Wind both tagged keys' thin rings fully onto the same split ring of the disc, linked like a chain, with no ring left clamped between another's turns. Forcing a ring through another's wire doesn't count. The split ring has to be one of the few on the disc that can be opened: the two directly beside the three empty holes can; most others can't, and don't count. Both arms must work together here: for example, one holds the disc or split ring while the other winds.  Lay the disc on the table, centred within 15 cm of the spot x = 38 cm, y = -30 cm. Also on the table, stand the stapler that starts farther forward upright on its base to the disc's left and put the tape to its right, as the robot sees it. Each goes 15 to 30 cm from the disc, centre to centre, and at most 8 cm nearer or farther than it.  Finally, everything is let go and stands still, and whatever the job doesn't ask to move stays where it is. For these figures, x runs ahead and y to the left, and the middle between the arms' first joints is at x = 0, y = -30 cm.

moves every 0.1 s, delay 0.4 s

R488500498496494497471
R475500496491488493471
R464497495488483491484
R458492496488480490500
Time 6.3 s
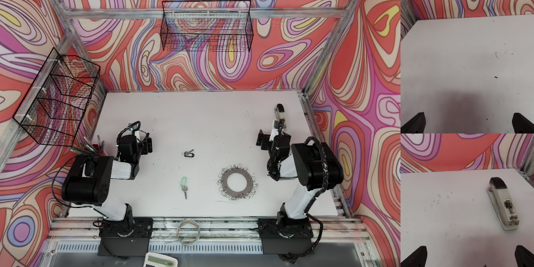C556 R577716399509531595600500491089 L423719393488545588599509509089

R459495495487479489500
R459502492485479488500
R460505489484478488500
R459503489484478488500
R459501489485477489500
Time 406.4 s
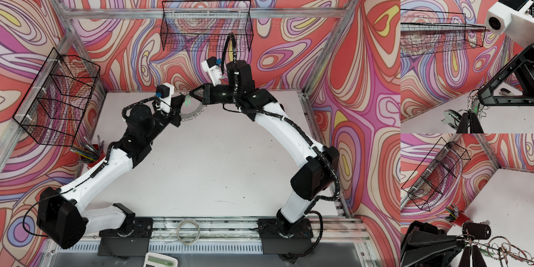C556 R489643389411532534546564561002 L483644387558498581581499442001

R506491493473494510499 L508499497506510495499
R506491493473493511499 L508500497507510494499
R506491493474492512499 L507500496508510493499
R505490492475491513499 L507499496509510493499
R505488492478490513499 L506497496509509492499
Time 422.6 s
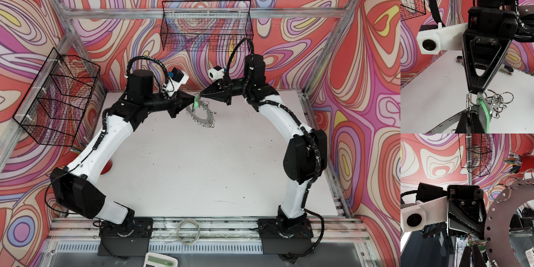C556 R498641386403502478503600498001 L492645385587531539543491410003

R499503501 L499501502
R499503501 L499501502
R499503501 L499501502
R500503501 L499501502
R500503501
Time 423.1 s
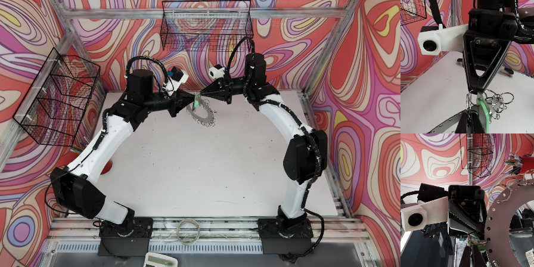C556 R498640386402502479503600498001 L493645385587529539543491410003

R500503500
R499502500
R500500500 L500499501503499495498
R500498500 L500497502506499489498
R500495500 L500494501508498484498
R500489498 L501487500510499481498
R501484497503499501499 L502482500511499479498
R502482497504499501499 L503480500512500478498
R502483497504500501499 L503481500512500479498
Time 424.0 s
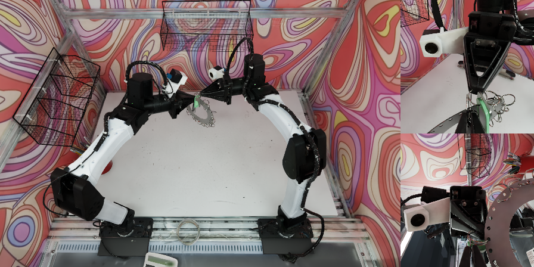C556 R498642387402503478504600495001 L492647386588524541545491411003

R502485496503500501499 L503482500512500479498
R502487496503500501499 L503484500511500480498
R502487497 L504484500512500480498
R503486497 L504484501512499480498
R503487498 L502484502511498480498
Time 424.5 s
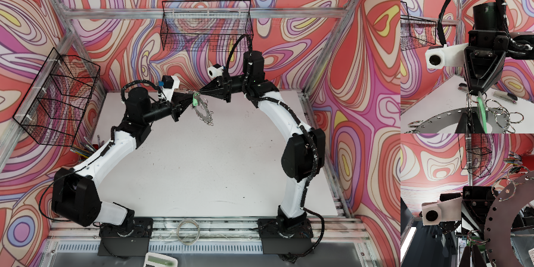C556 R498639387403503478504600495001 L492644386589498545545491411003

R502489498 L502485502510498481498
R502490498 L501486502509497482498
R501491499 L501488502508497483498
R501492499 L500489502508497483498
R501494499 L500490502507497485498
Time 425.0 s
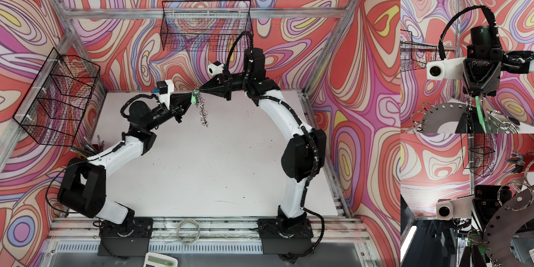C556 R498636387403503478504600496001 L493642387586473543542492410003

R501495499 L500492502506497486498
R501497499 L499494502504497490498
R501498499 L499495502502497493498
L499496502501498495498
L499497502500498496498
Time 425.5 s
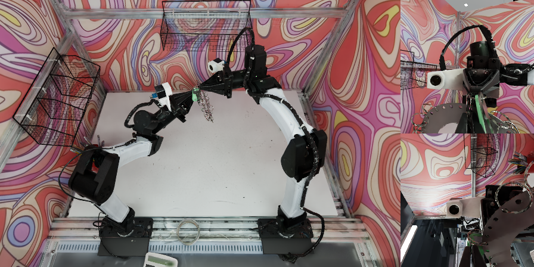C556 R498634387403503478503600497001 L494639387580455540542493409003

L499497502501498496498
L499497501501498497498
L499497502501498497498
L499498502
L499498502
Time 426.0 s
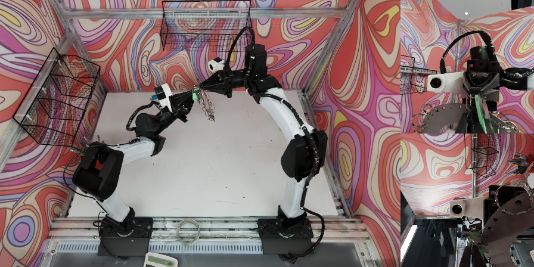C556 R498633387403503478503600498001 L494638387577450540542493409003

L499498501
L499498501
L499498500
L499498500
hold
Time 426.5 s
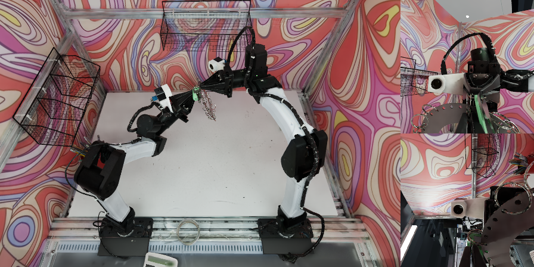C556 R498633387402503478503600498001 L495638387575448540543492410003

hold
hold
L499498500
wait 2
L499498500500500500514
L499498500500500500507
hold
L504503499499502503500
R500498500 L505505498499503504500
L506505498498503504500
R500498500 L506505499498503503500
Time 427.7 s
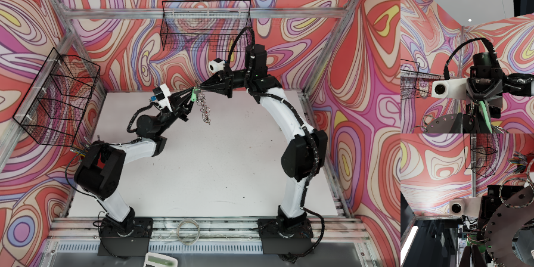C556 R498633387402503478504600496001 L493637388573445542545492411010

R500498500 L503505498499502503500
L500506498
L497507497
L496509495
R500501499 L496511495495502508500
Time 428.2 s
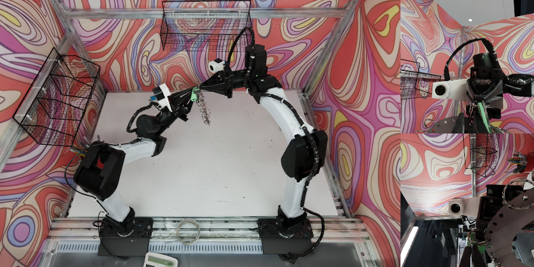C556 R498634387402503478504600496001 L493637387573446542545492411009

R500505499 L496514495491502515500
R500507499 L497513496488502520500
R500506498 L500518497486502524500
R501504498 L504527501484503526500
R501502497 L505530505483503527500
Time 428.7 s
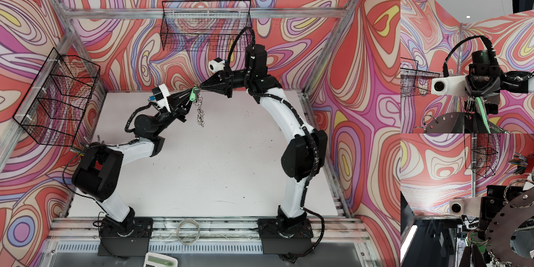C556 R498634387402503478504600497001 L492637387576449541544493410009

R502501497 L504530505483503527500
R502500496 L503528502483503528500
R502500496 L502527500483503528500
R502500495 L501527499483503528500
R502498495 L500529498483503528500
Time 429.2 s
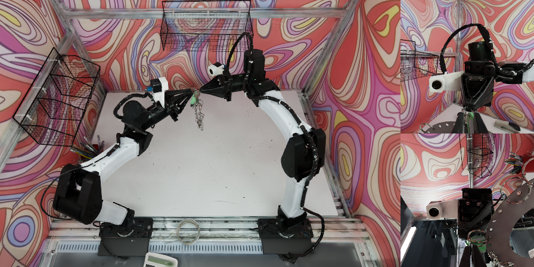C556 R498639388402503478504600495001 L490636385586475544544493410009

R502498494 L500532497482503528500
R502497494503500501499 L500535499482503528500
R502497494503500501499 L501540501480503529500
R502497495503500501499 L500542500480503529500
R502498495503500501499 L500539498481503529500
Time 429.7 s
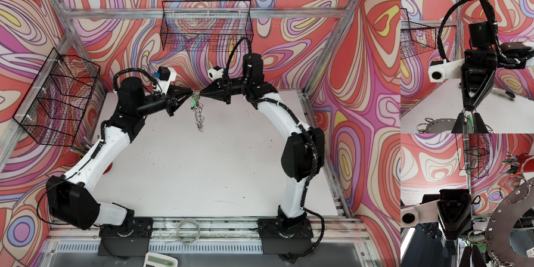C556 R498643388402503478505600495001 L490636385589508544545493411009

R502498495503500501499 L500537495481504529500
R502498494503500501499 L500535494481504529500
R502498494504500501499 L499535494481504529500
R502498494504500501499 L498536493480503529500
R502495495504500502499 L497535491484503523500
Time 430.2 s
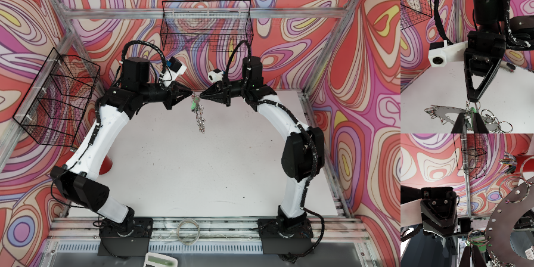C556 R498646388403503478505600494001 L489638386583541539546492411009

R502493495504500502499 L496534490487502516500
R502491495503500501499 L495531489489502511500
R502488495503500501499 L499522494493502507500
R502488495 L502517498495502505500
R502488495 L503514501497502504500
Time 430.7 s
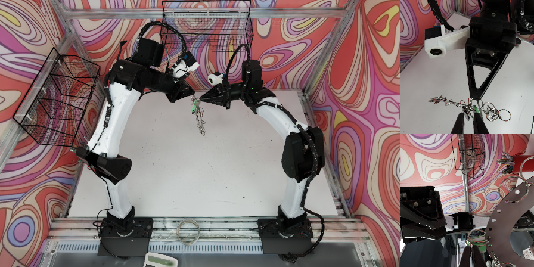C556 R498649388403503478505600494001 L490641387569566530546493411009

R502489496 L504512502498502503500
R501492497 L503509503
R500496499 L502504502
L501502501
hold
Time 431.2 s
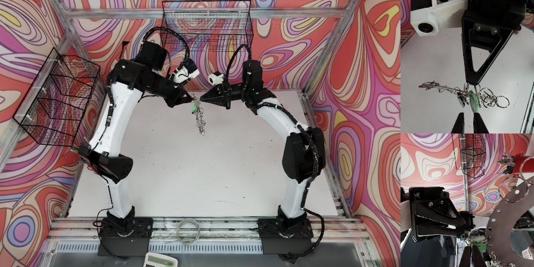C556 R498648387402503478504600496001 L489646384564572525546490412009

hold
hold
hold
hold
L503502501503500501500
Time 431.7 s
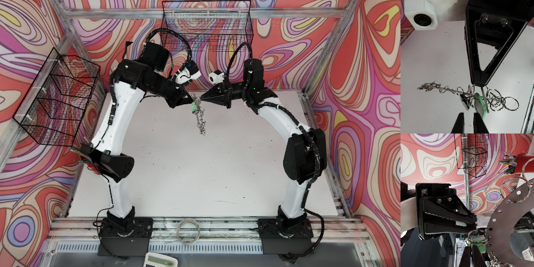C556 R498646386402503478504600497001 L489647385564573524545490411009

L505503502505500503500
L505501502507500503500
L503492502510499501500
L501490502509499500500
L500487502509499499500
L500485501508499498500
L499485500506499498500
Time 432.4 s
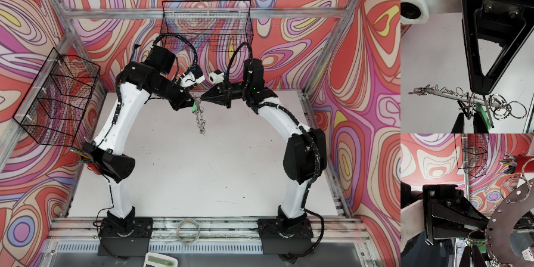C556 R498646386402503478504600497001 L492652385561576523544491411009

L498485498506499497500
L498484498505499497500
L498484498505499497500
L498484498505499497500
L498485498505499498500
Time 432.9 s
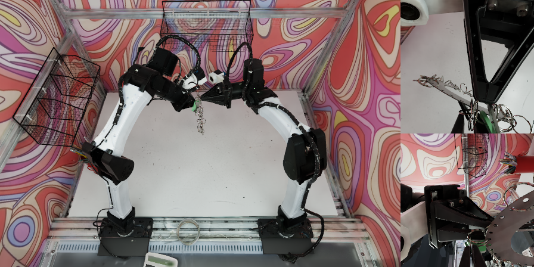C556 R498646386402503478504600497001 L492654386559576526545495411009

L499487498503500498500
L499494499
hold
L500503500
L500504500
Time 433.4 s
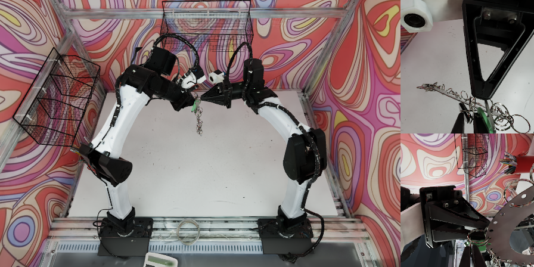C556 R498646386402503478504600497001 L492650386561574529545498411009

L500504500
L500504500
L500504500
L501504500
L501504501
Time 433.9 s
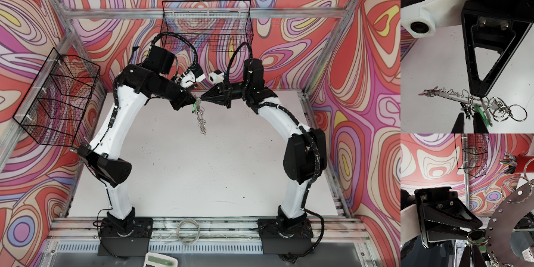C556 R498646386402503478504600497001 L492649385561573530545499411009

L502503501
L502503501
L501501500
hold
hold
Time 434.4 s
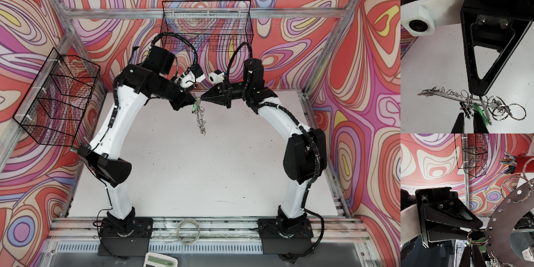C556 R498646386402503478504600497001 L492649385561573530545499411009

hold
hold
hold
hold
hold
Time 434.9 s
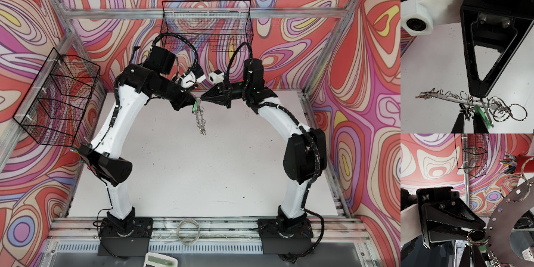C556 R498646386402503478504600497001 L492650385561574529545498411009

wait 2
L499501500
L497501500
L497501500
L497501500
L497501500500500500491
L497501500501500500491
L498501499
L498502499
L497501499
L497500498
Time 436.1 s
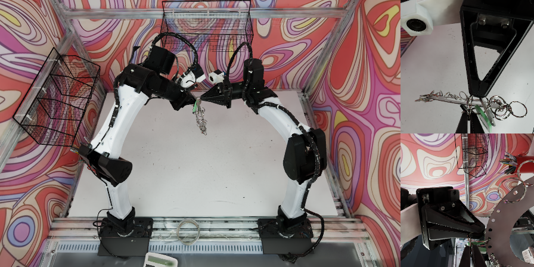C556 R498646386402503478504600498001 L492649385562573529544498410002

L498500498
L498500498
L498500498
L498500498
L498500498
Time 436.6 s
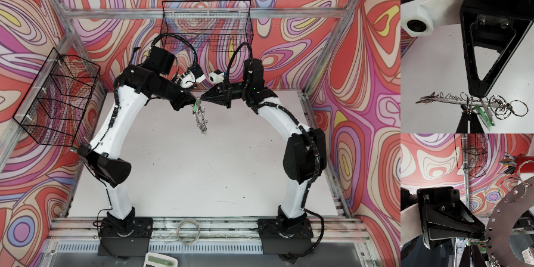C556 R498646386402503478504600497001 L492650386562573529544498410002

L498500499
L498500499
L498500499
L498500499
L498501499
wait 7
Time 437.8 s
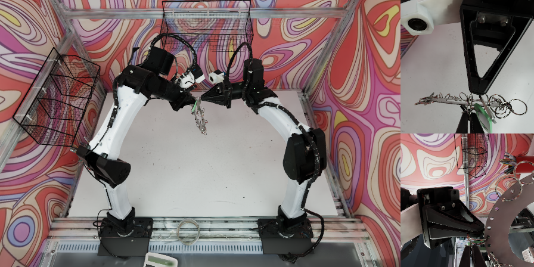C556 R498646386402503478504600497001 L491649385562573529544499410002

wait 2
R500499500 L501499500501500497499
R500498500 L500498500502500494499
R500496500 L500496500504500491499
R500494501 L501494501505500488499
R501492501 L504492503506500486499
R502491502 L505490504507500484499
R503490503 L505489505508500482499
R503489503 L506488506509500481499
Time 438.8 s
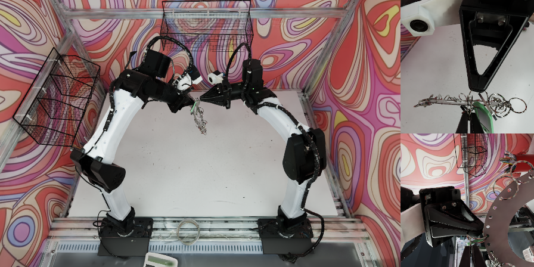C556 R498647386403503477504600496001 L490650384565570531544499410002

R503488503 L506487506509500479499
R503488503 L506487506509500479499
R503488504 L506487506509500478499
R503488504 L506486507510500478499
R503487504 L506486507510500477499
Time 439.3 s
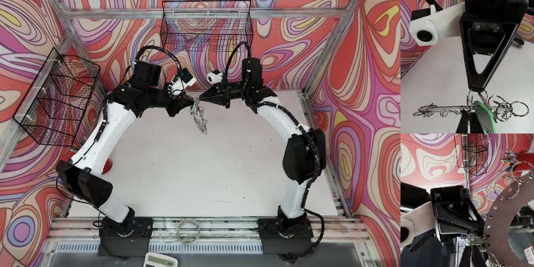C556 R497645385403503477504600496001 L490649384576553537544500410002

R503488504 L506486507510501477499
R503488504 L506486507510501477499
R503488503 L506485507510501477499
R504487503 L505484506511501476499
R503487502 L505483505511502476499
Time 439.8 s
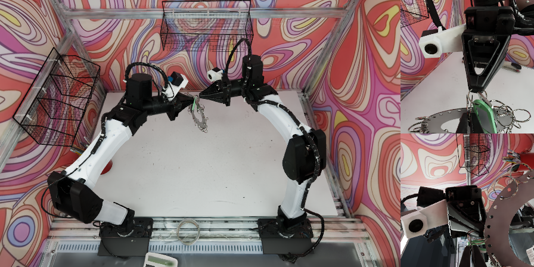C556 R497642385403503477504600496001 L491647384586528543545500411002

R503487502 L504483505511502477499
R503487502 L504483505511502477499
R503489502 L505485505511502478499
R502491501 L505487504510501479499
R503492501 L504487503510501480499
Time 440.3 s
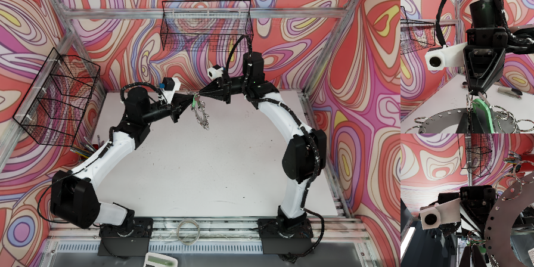C556 R497639386402503478504600496001 L492644386589499545545499411002

R503491500 L503487503510500480499
R502492500 L502487503509500481499
R502493500 L501489502508500482499
R501494500 L501490502507500483499
R501496500 L500492502507500484499
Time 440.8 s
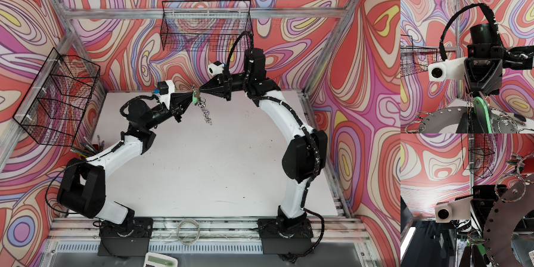C556 R498636386402503479504600497001 L493641387587474542544499410002

R501498500 L500494502505500488499
L499496502503500492499
L499497502501500494499
L500498502501500495499
R501502500 L501499501501500496499
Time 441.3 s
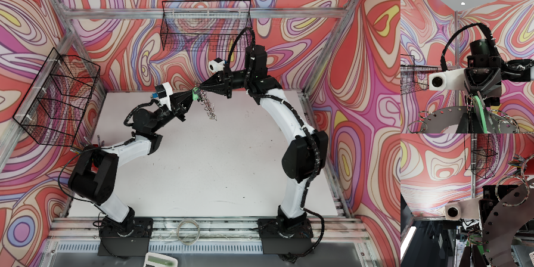C556 R498633387402503480504600498001 L494638387581456539543500410002

R501503500 L501499502500500497499
R501503499
R501502499
L500497500
L499497500
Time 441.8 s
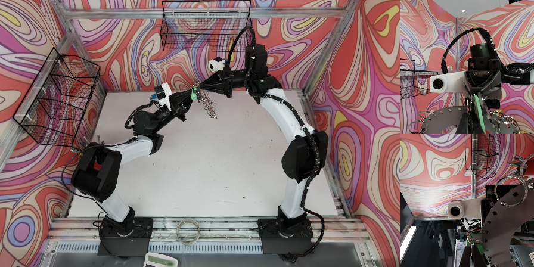C556 R498633387402503479503600499001 L494638387579452538543500410002

L499497500
L499498501
L499498501
L499498501
L499498500
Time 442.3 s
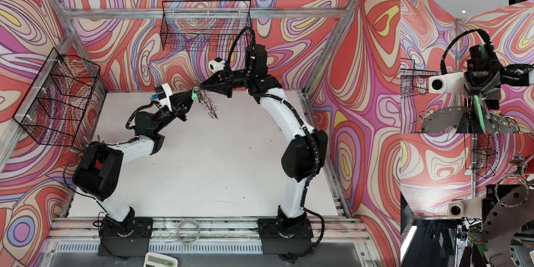C556 R498633387402503479504600498001 L494638387579451538543499410002

L500498500
L500498500
L500498500
L499498501
L499498501
L500498500
L500498500501499499514
L500498500501499499509
L499498500501500499505
hold
L502501498
L503502497
L503501497
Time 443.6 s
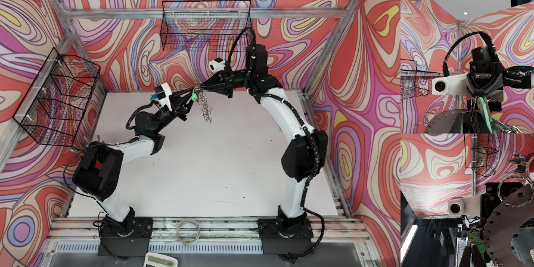C556 R499633387403503478504600497001 L494637388577450540545498411011

L501502496
L498503496
L495504495
L493506495
R498503501 L493510495496500508500
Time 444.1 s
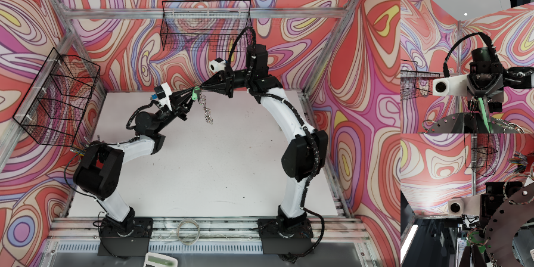C556 R499633387403503478504600497001 L494637388577450539544498410009

R499505501 L494512494491500515500
R499508501 L494512494488500520500
R499510501 L495511493488500523500
R499511500 L498518496486500526500
R500510500 L500522500484500527500
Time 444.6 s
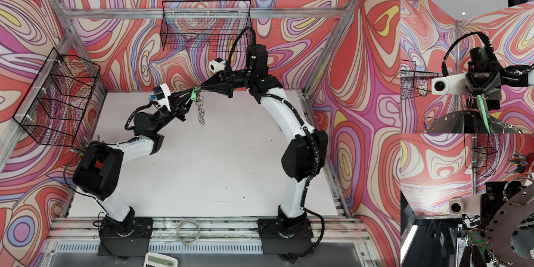C556 R499633387403503478504600497001 L493638388579452538543499410009

R500509499 L500521499484501527500
R501507499 L498522497484501527500
R501506498 L497523495484501527500
R501504498 L496523493484501527500
R501504497503501501499 L496522491484501527500
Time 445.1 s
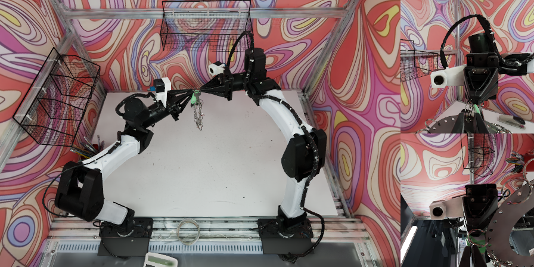C556 R498637387403503478504600495001 L491638386587478543544499410009

R502503497503501501499 L495522490484501527500
R502503497503501501499 L495525492484501528500
R502502496503501501499 L496532494482501528500
R502501496503501501499 L496535492481501529500
R502501496503501501499 L496533489481501528500
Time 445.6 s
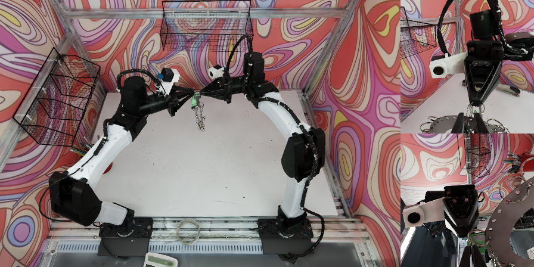C556 R498642388403503478504600495001 L491638386589510544545499411009

R502500495503501501499 L495529487482501528500
R503500495503500501499 L494527486483501528500
R503501495503500501499 L494526486483501528500
R503500495504500501499 L493527486482501529500
R502499495504501501499 L491525485485501522500
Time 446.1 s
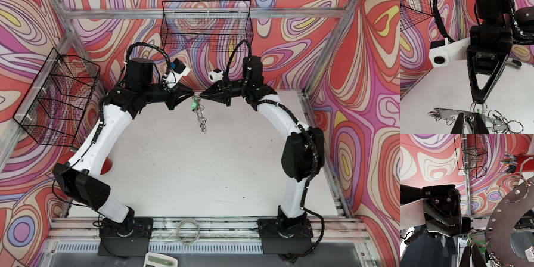C556 R498646388403503478505600494001 L491641388581542541546498411009

R503497495504501501499 L489524483488501515500
R503496495503501501499 L488522481490501510500
R503493495504500501499 L492513486494502506500
R503493495504500502499 L495508490496502504500
R503492495503500501499 L497506492498502503500
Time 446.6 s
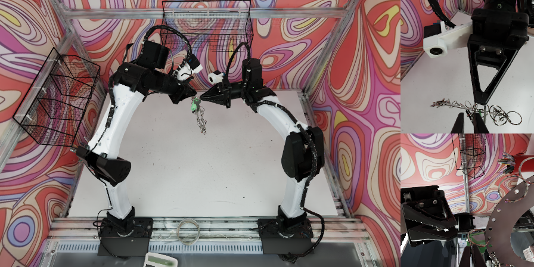C556 R498648388403503478505600494001 L492643389566567534546499411009

R503492495 L498504494
R502491495 L499502496
R502492496 L499501496
R502495498 L500499497
L500497497
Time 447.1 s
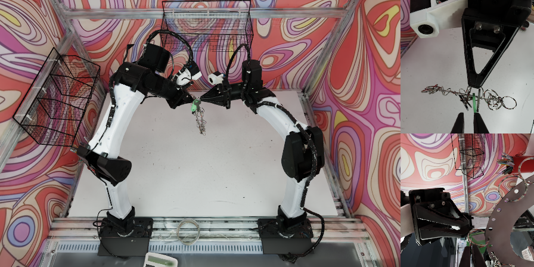C556 R498649388403503478504600496001 L489647385562573529546496411009

L500495498
L500495498
L500496498
L500496499
L500498500
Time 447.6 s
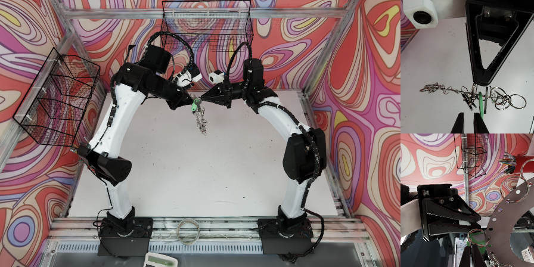C556 R499647386403503478504600497001 L489649385561574528545496411009

hold
hold
hold
hold
hold
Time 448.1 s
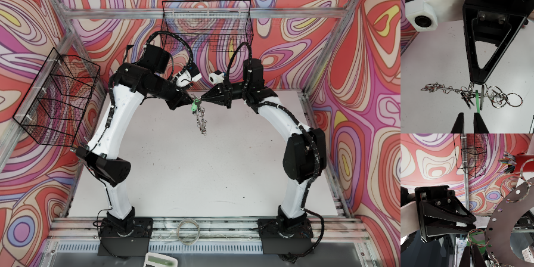C556 R499647386403503478504600497001 L489648384562573528545497411009

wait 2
L502501503499501500500
L503502504
L505503505498502499500
L506507506497503500500
L507510506496503500500
L507510504497503500500
L506510501497503500500
L506509501497503499500
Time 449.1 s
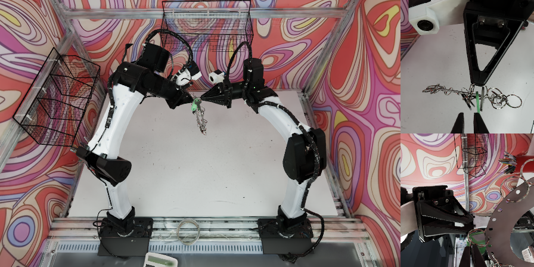C556 R499646386403503478504600497001 L489646385562573529545498411009

L506509501497503499500
L506509501497503499500
L506508501498502500500
L505508502498502500500
L505508502498502500500
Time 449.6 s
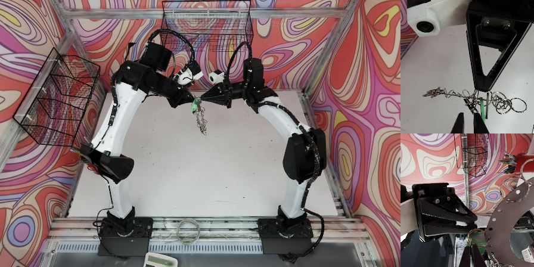C556 R499646386403503478504600497001 L490647386562573528544497410009

L505508502498502500500
L505508502
L504507502
L503504501
hold
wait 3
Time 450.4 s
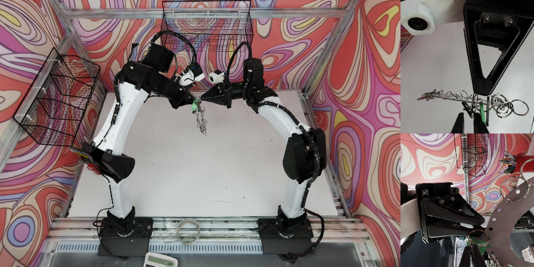C556 R499646386403503478504600497001 L491650386563574525542495410009

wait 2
L499499498
L498500497
L498499497
L497496497
L497491497502500499491
L497491496502500499491
L497491497
